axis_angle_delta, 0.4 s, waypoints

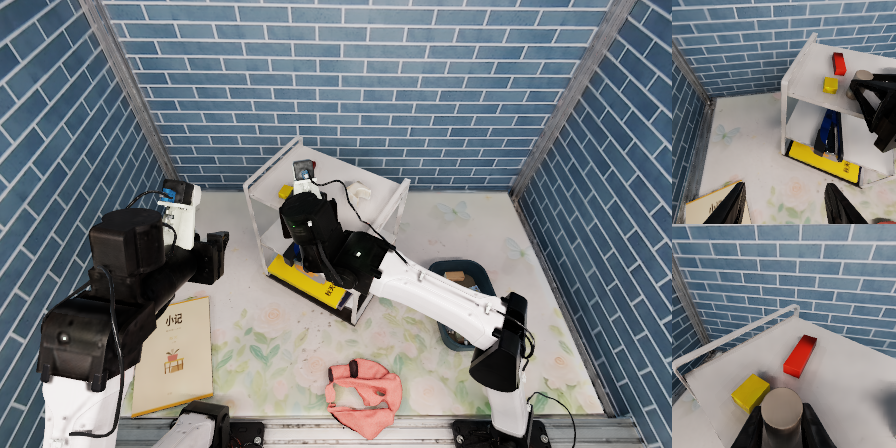R 373 119 382, 95 21 -22, 22 -98 1, 26. L 234 267 425, 87 -14 -48, -16 -99 0, 55. Camera -125 63 893, 64 -2 -77, -1 -100 1

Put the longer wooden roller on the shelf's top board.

right position: 0.0 -0.3 0.0; rotation: -0.43 0.52 -0.74 0.6; gripper: 1.5
left position: 0.0 0.0 0.0; gripper: 5.7
